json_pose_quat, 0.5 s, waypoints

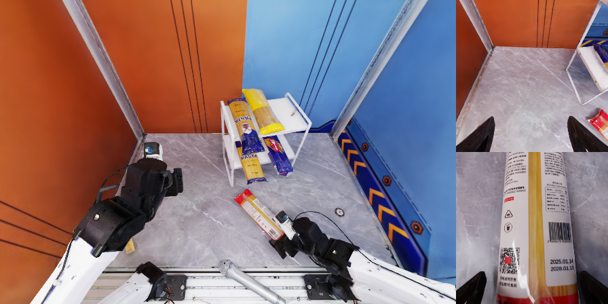R 171 -147 27, 49 42 -76, 65 -76 0, 97. L 262 250 327, 85 7 -52, 8 -100 -1, 76. Camera -54 57 792, 65 0 -76, 0 -100 -1
{"right": {"position": [0.171, -0.147, 0.027], "rotation": [0.120, -0.881, -0.324, -0.322], "gripper": 0.097}, "left": {"position": [0.262, 0.250, 0.327], "rotation": [0.025, -0.871, -0.029, -0.490], "gripper": 0.076}}

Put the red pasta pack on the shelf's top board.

{"right": {"position": [0.185, -0.137, 0.022], "rotation": [0.132, -0.870, -0.320, -0.351]}, "left": {"position": [0.263, 0.266, 0.313], "rotation": [0.002, -0.876, 0.001, -0.483], "gripper": 0.077}}
